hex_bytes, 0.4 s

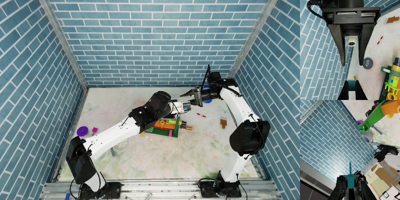R 174 587 491, -96 28 -2, 23 74 -63, 32. L 129 573 460, 61 39 69, 23 75 -62, 12. Camera 903, 1 77 64, 100 -1 0

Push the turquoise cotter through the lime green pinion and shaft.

7FD8017F48047FE7F6AAA800800800800800800FFF
